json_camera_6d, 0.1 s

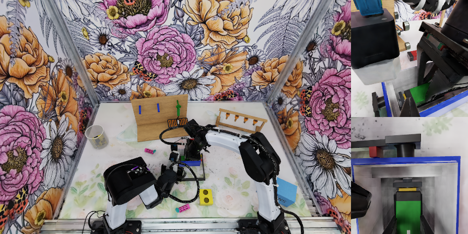R 58 208 944, -36 61 71, -1 -76 65, 26. L 11 212 895, 34 -52 79, 94 25 -24, 0. Camera 880, 0 -65 -76
{"right": {"position": [0.058, 0.208, 0.944], "rotation": [-0.934, -0.225, -0.279, -0.010, -0.762, 0.647], "gripper": 0.026}, "left": {"position": [0.011, 0.212, 0.895], "rotation": [0.068, -0.821, -0.568, 0.938, 0.246, -0.243], "gripper": 0.000}}

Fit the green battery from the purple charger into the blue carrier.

{"right": {"position": [0.052, 0.210, 0.946], "rotation": [-0.920, -0.236, -0.311, -0.026, -0.758, 0.652], "gripper": 0.015}, "left": {"position": [0.009, 0.223, 0.902], "rotation": [0.117, -0.836, -0.537, 0.936, 0.274, -0.222], "gripper": 0.000}}
